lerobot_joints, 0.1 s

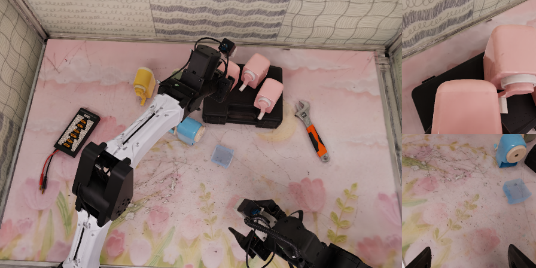R joints 56 48 29 -21 1 0, 163 -74 148, 45 62 -64, 81 -58 1, 75. L joints -31 133 114 -23 3 1, 542 -20 131, 61 -43 -67, -55 -83 4, 54. Camera 77 22 911, 35 1 -94, 5 -100 0
{"right_j1.pos": 55.6, "right_j2.pos": 47.6, "right_j3.pos": 29.5, "right_j4.pos": -20.7, "right_j5.pos": 1.2, "right_j6.pos": -0.3, "right_grip.pos": 80, "left_j1.pos": -30.7, "left_j2.pos": 133.3, "left_j3.pos": 114.1, "left_j4.pos": -22.5, "left_j5.pos": 3.2, "left_j6.pos": 1.4, "left_grip.pos": 58}

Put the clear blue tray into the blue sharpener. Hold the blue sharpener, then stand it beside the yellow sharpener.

{"right_j1.pos": 55.6, "right_j2.pos": 47.6, "right_j3.pos": 29.5, "right_j4.pos": -20.7, "right_j5.pos": 1.2, "right_j6.pos": -0.3, "right_grip.pos": 81, "left_j1.pos": -30.3, "left_j2.pos": 133.6, "left_j3.pos": 112.8, "left_j4.pos": -16.8, "left_j5.pos": -0.9, "left_j6.pos": 0.8, "left_grip.pos": 14}
